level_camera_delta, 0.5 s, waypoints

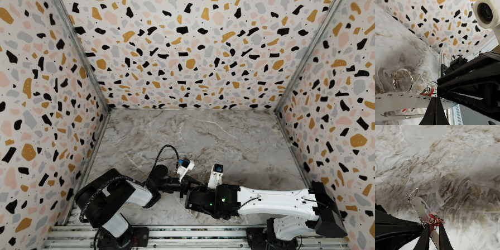R 98 723 279, -2 74 67, 97 17 -15, 13. L 69 734 287, 100 8 -2, 4 -65 -76, 2. Camera 875, 1 76 64, 100 -2 0

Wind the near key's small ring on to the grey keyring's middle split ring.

R498497497501502500499 L500501499499500501498
